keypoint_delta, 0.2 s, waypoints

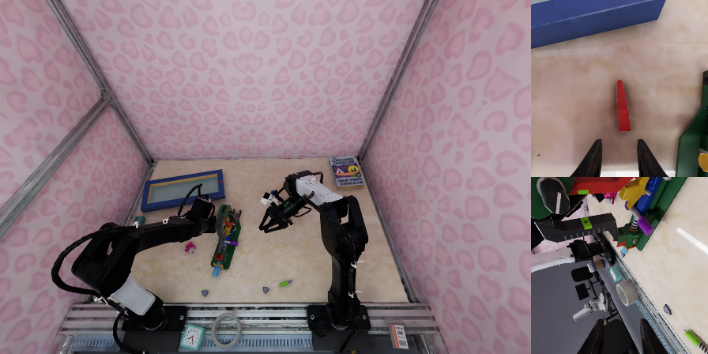R -16 731 371, -76 47 -44, 49 87 10, 32. L -260 851 460, 0 84 54, 100 1 -2, 33. Camera 884, -1 77 64, 100 2 0

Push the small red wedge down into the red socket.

R500500500498496500502504500 L501506509503497502512499504
